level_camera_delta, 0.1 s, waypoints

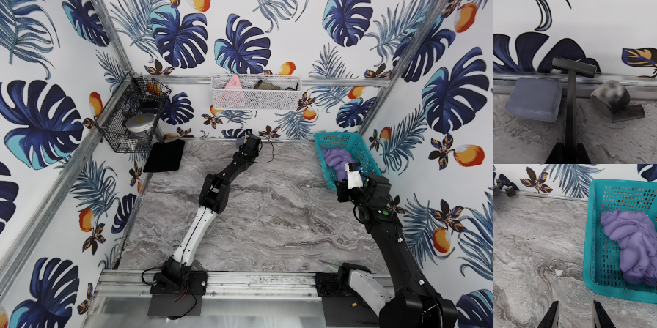R 379 676 450, -11 50 86, 99 -1 13, 27. L 18 837 796, -2 51 86, 100 0 3, 9. Camera 881, 1 78 63, 100 -1 0

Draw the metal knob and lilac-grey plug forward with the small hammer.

R500501500500501500501 L500518498497500501491
